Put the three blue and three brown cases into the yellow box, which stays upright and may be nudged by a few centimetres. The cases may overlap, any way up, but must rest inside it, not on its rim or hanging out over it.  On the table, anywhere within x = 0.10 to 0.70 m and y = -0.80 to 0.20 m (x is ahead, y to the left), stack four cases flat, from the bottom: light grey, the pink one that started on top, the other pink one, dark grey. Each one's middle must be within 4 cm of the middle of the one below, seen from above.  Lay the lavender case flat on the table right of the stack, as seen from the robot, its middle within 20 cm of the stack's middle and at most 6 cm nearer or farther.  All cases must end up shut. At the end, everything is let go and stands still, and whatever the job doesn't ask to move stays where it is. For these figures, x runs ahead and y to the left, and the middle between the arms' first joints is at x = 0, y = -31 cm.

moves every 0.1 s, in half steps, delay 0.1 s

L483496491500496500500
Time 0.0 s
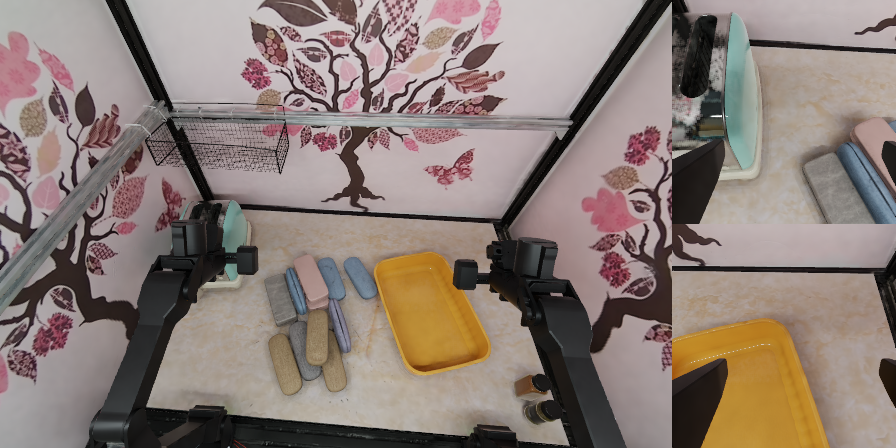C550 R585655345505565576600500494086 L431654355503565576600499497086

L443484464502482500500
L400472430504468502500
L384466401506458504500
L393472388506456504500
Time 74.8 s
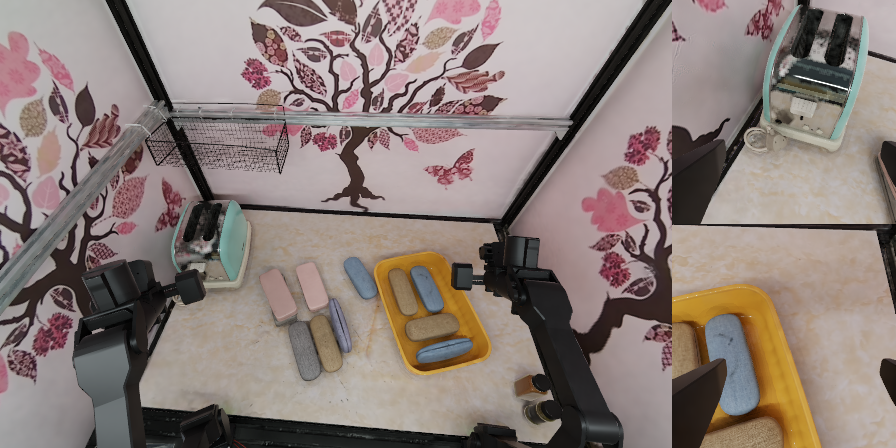C550 R594664344511574566599498485087 L404646329473561575594500534086

R529448436508518505500
R510480473504508502500
R502496496
hold
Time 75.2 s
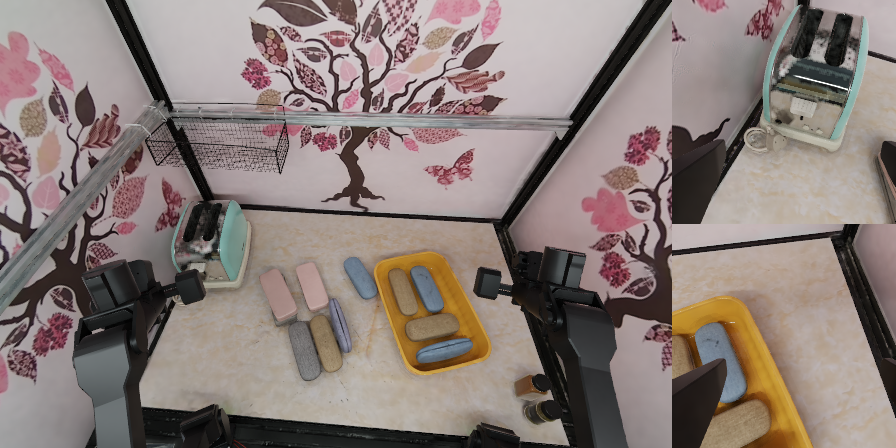C550 R597657336515571568597501478087 L404646329473561575594500534086

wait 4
L500502504
L505506518496502494500
L515512537493502489500
L526522556489504483500
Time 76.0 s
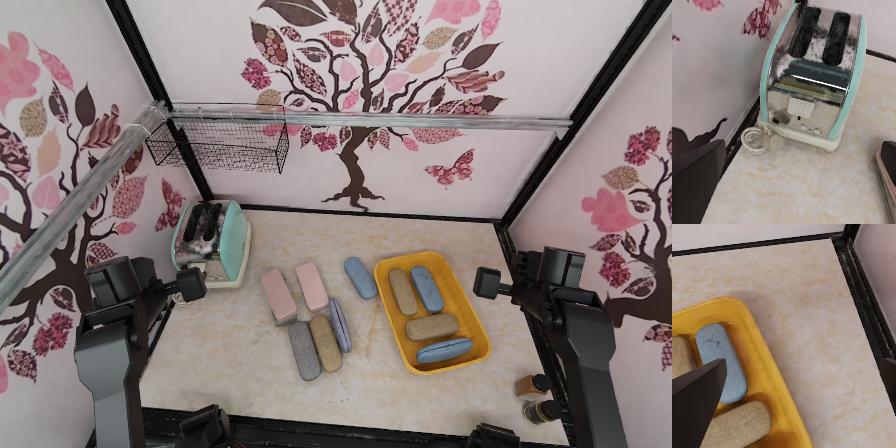C550 R597657336515571568597501477086 L405647332476563574595498533086

L540532571484504481500
L553540584480504479500
L569550593476504480500
L586564596474504480500
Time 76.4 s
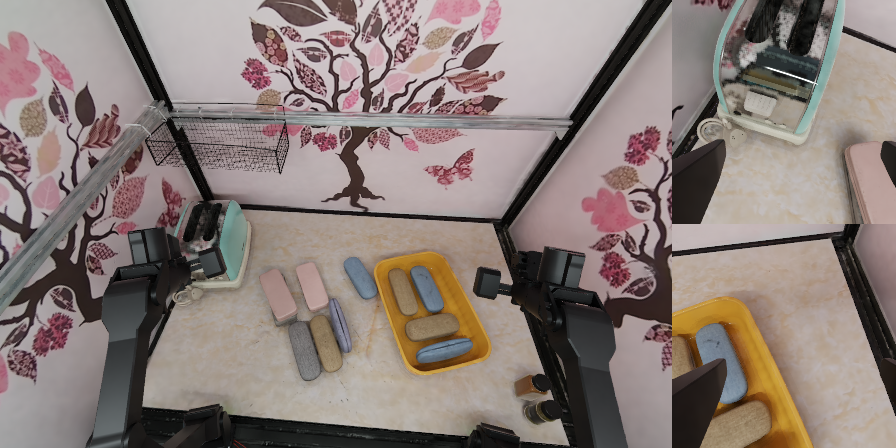C550 R597657336515571568597501477086 L415656349488575565594489531086

L603576592473504484500
L617586583471502486500
L630596572471502490500
L637602556472500496500
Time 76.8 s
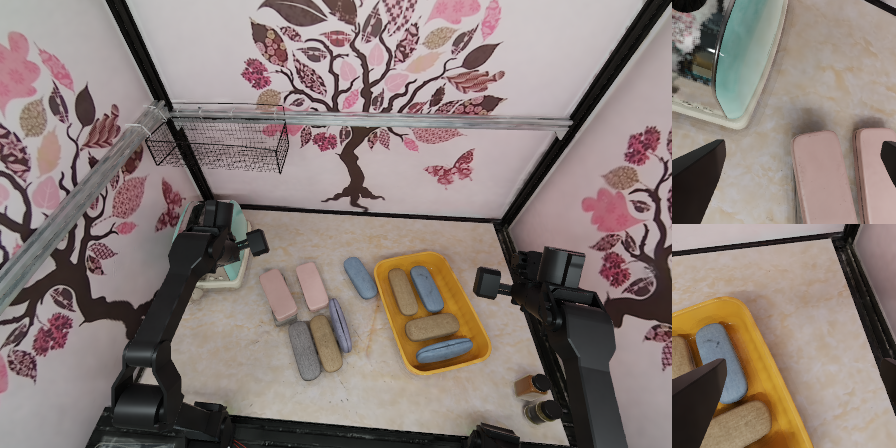C550 R597657336515571568597501477086 L438673365496588548594486532086

L637606539474500500500
L632604524476500502500
L621600511480500504500
L606592498484500505500
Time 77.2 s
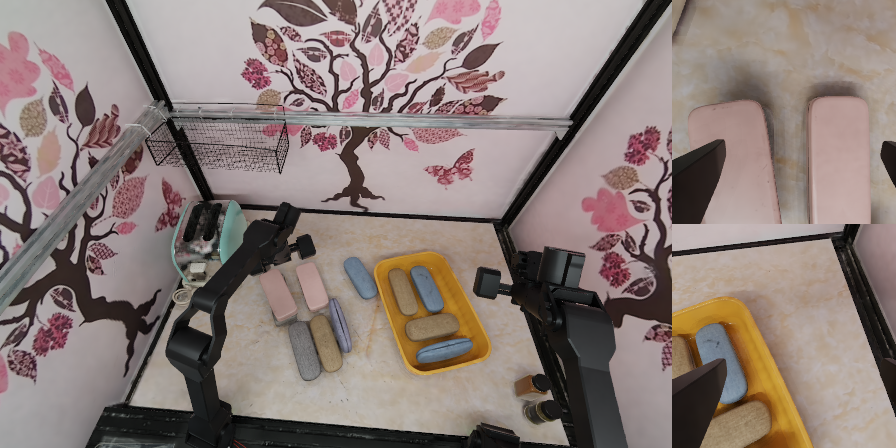C550 R597657336515571568597501477086 L465695371495594532594494533086

L588576491489500507500
L563556491490500507500
L538534493494500504500
L514512499
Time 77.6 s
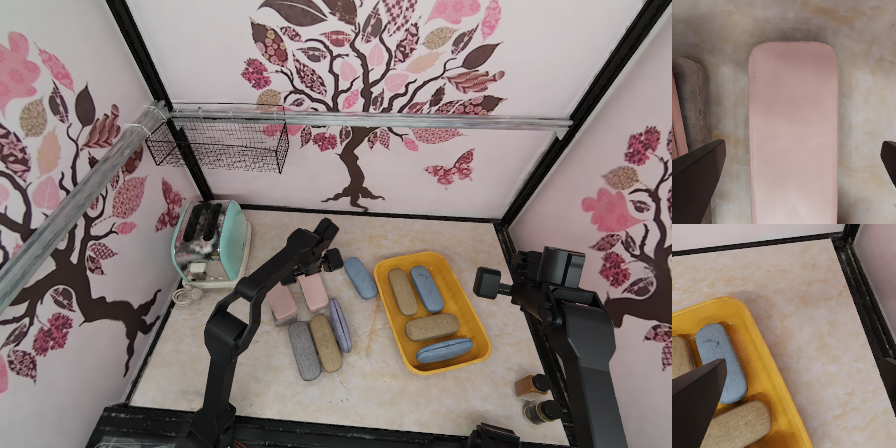C550 R597657336516571568597501477086 L479707369491596526594500533086

L500502502
hold
hold
hold
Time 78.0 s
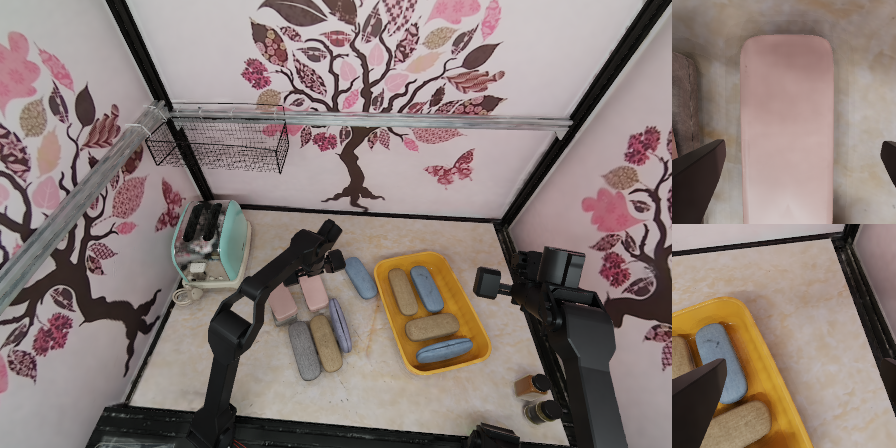C550 R597657336516571568597501477086 L479707369491596526594500533086

L498512498
L496522496
L496526494500498500500
L494524496
L494526498
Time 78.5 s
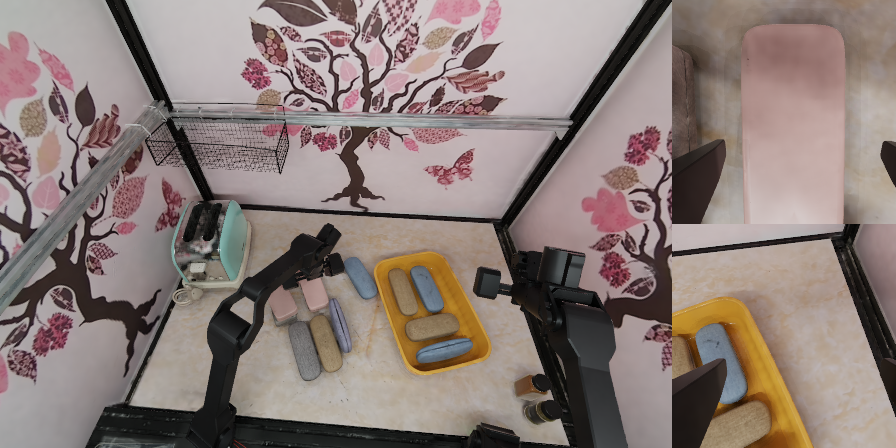C550 R597657336516571568597501477086 L478712368491596526594500534086

L496528498
L500526500
L500524500
L500524502
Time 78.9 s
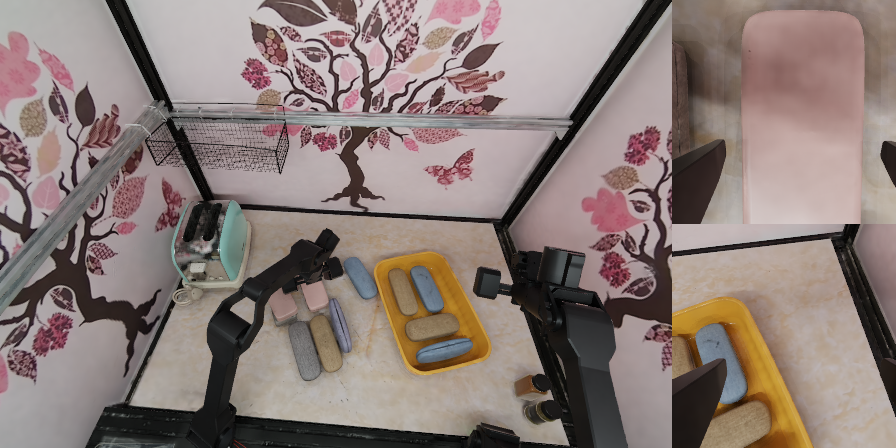C550 R597657336516571568597501477086 L477717368491596526594500534086

L500524500
L500520502
L500518500
L500510500500498500464
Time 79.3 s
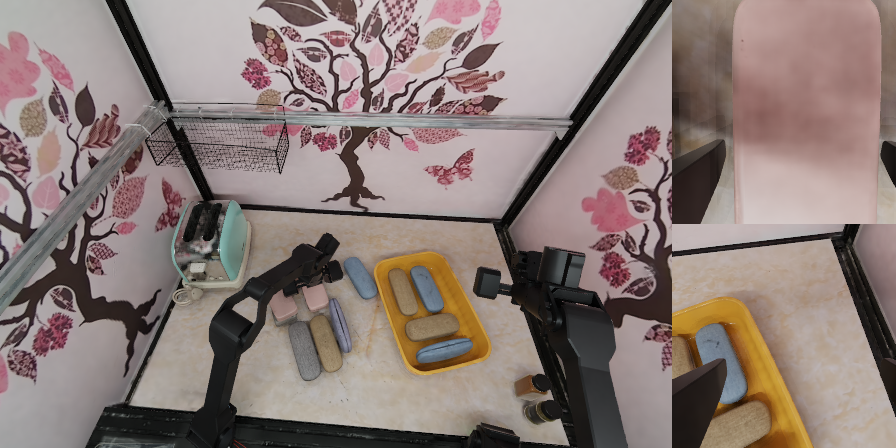C550 R597657336516571568597501477086 L478721368491596526594500534086

L502504500500498500464
L500500500500500500478
L500500502500500500486
L500500500500500500486
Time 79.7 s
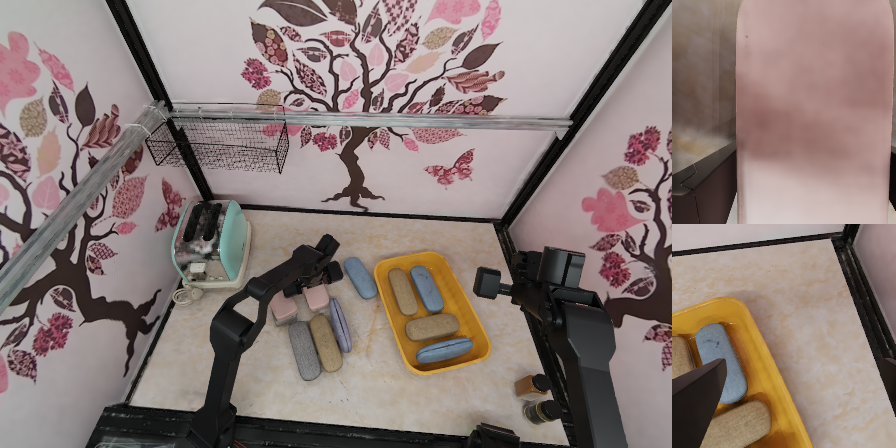C550 R597657336516571568597501477086 L477722368490596526594500535065

L502498500500500500486
L498492498
L496480498
L498474498
L498472500
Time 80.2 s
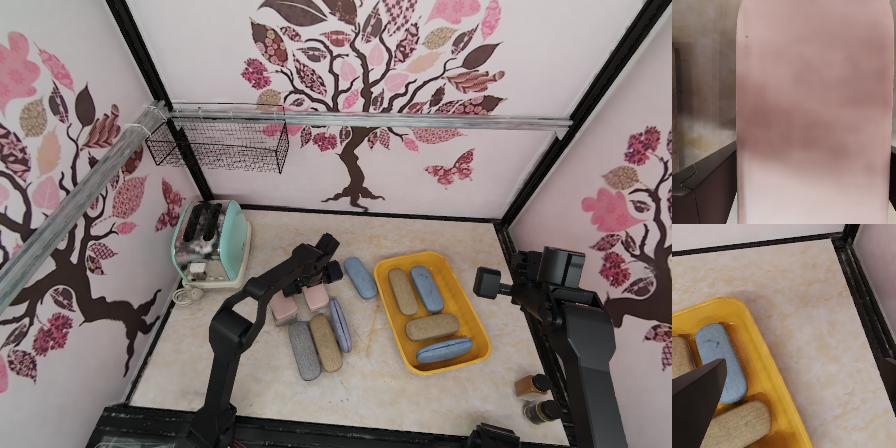C550 R597657336516571568597501477086 L477719368490596525594500535065

L500472500
L500472500
L500474500
L500474500
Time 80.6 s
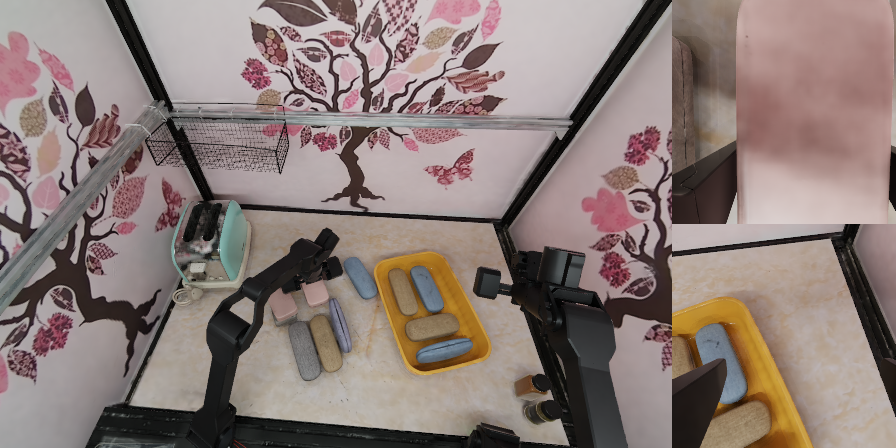C550 R597657336516571568597501477086 L477714368490596525594500535065

L500474500
L500474500
L498472500
L498472498
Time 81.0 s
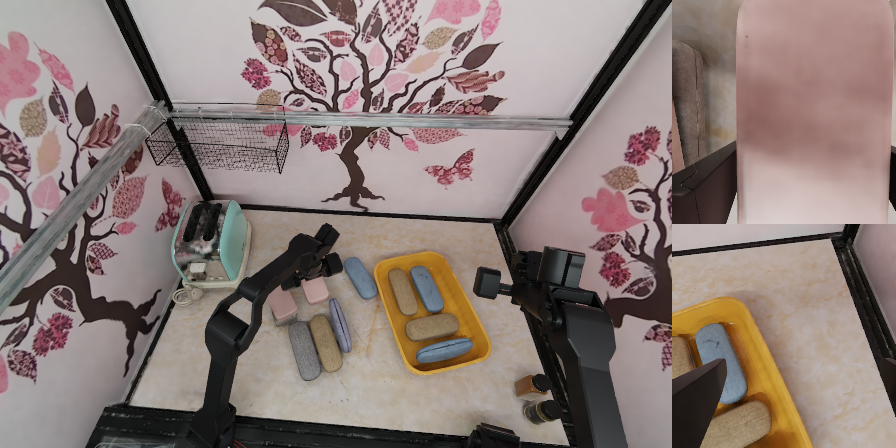C550 R597657336516571568597501477086 L477709368490596525594500535065

L498474498
L502474500
L500482502
L500492500
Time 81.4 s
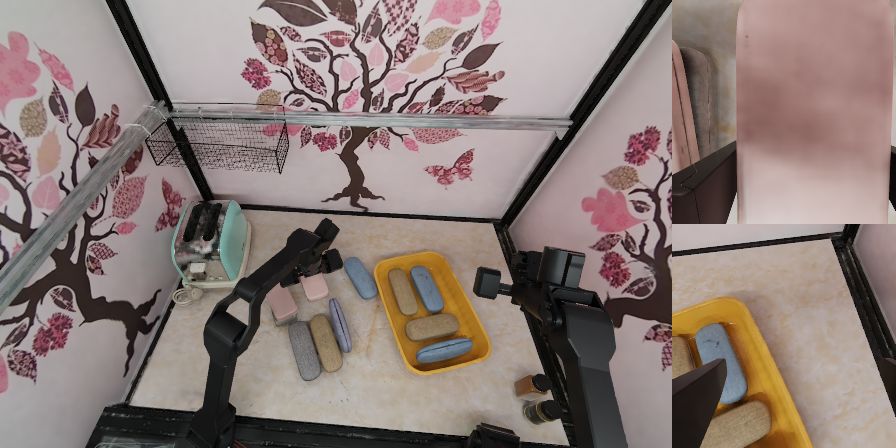C550 R597657336516571568597501477086 L477704368490596526594500535065

hold
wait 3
L488498497
L457492487
L422488474
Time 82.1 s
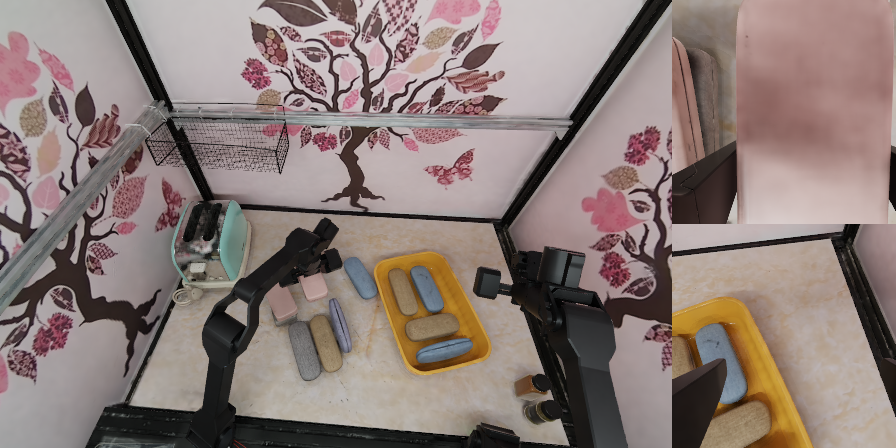C550 R597657336516571568597501477086 L474703366490596525594500535065

L403486459
L402492449502498500490
L418498450
L445500466
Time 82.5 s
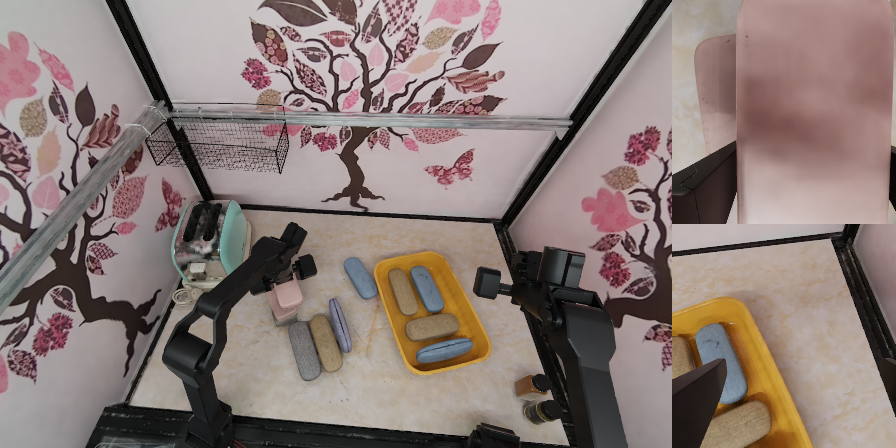C550 R597657336516571568597501477086 L455701357490596526593500536065

L477500486
L498500496
hold
hold
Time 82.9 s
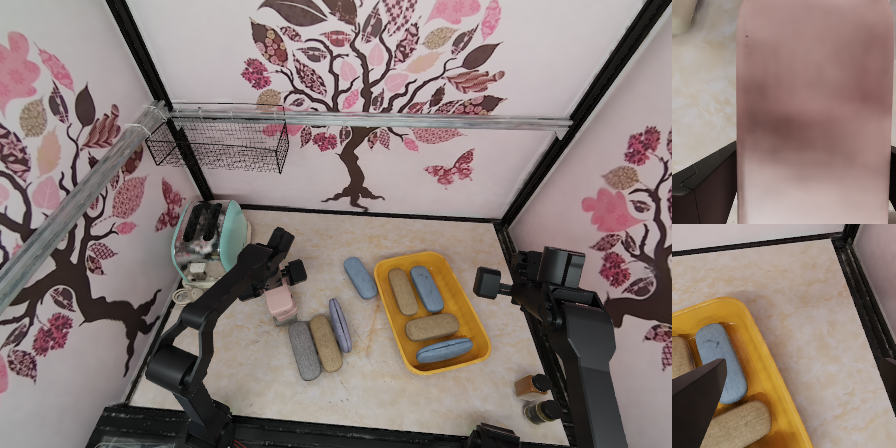C550 R597657336516571568597501477086 L452701355490596526594500535065

hold
hold
L498510500
L500520500
L500520500
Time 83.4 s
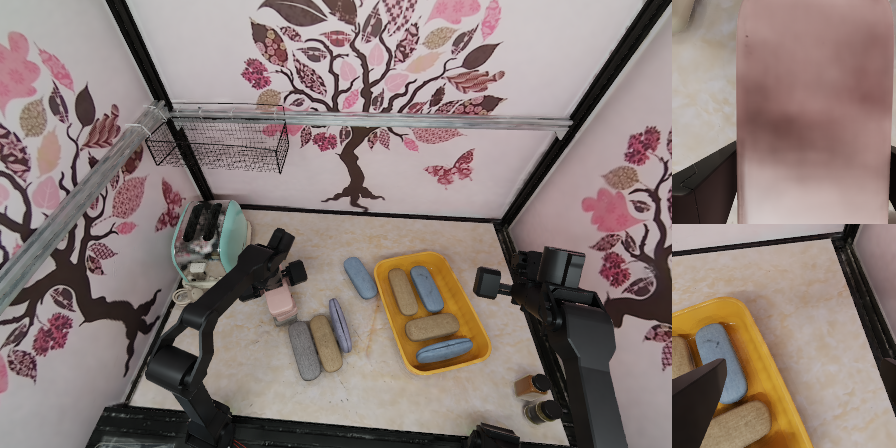C550 R597657336516571568597501477086 L452703356490596527593499536065

L500518500
L500510502500500500519
L500504502500500500519
L500502500498500500515
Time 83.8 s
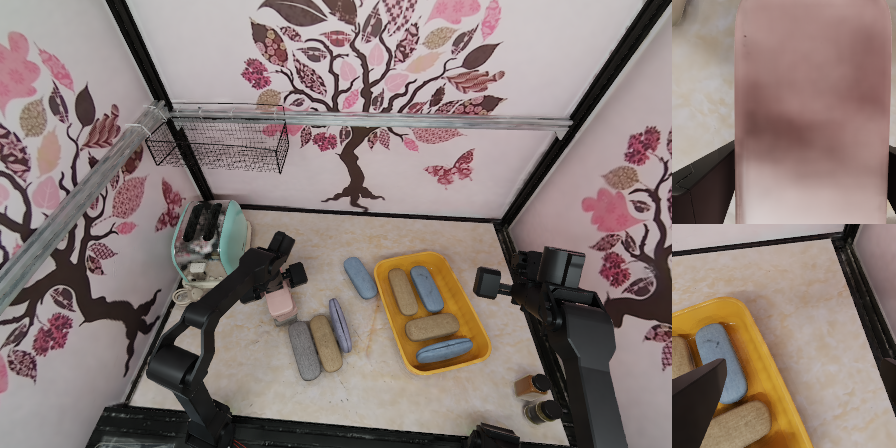C550 R597657336516571568597501477086 L452705356491596527593499536086

hold
hold
hold
hold
